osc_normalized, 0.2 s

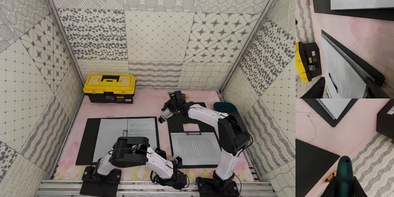R 410 -29 131, 58 32 -74, 37 71 60, 26. L 125 12 49, 82 15 -55, -53 -15 -83, 67. Camera -208 67 902, 66 4 -75, 8 -100 3

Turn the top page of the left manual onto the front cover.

[0.000, 0.000, 0.000, 0.000, 0.000, 0.000, 1.00, 0.000, 0.002, 0.009, 0.004, 0.001, -0.001, -0.44]
